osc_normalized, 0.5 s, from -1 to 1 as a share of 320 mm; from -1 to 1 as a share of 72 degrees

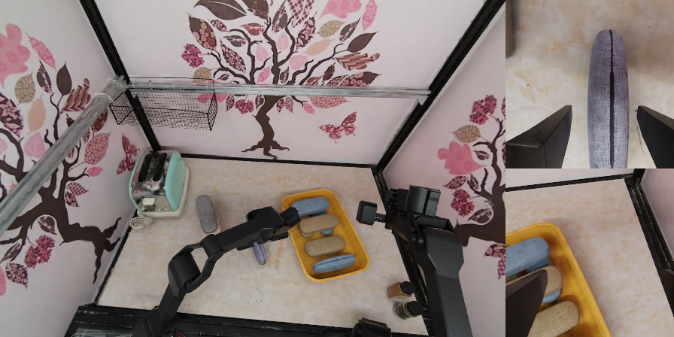R 314 -357 279, 69 -12 -71, -17 -98 0, 85. L 294 26 82, 27 23 -93, 35 -93 -12, 48. Camera -43 18 885, 64 4 -77, 6 -100 0

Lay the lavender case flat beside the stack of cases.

[0.000, 0.000, 0.000, 0.000, 0.000, 0.000, -0.98, -0.002, 0.001, -0.058, 0.007, 0.004, 0.000, -0.29]
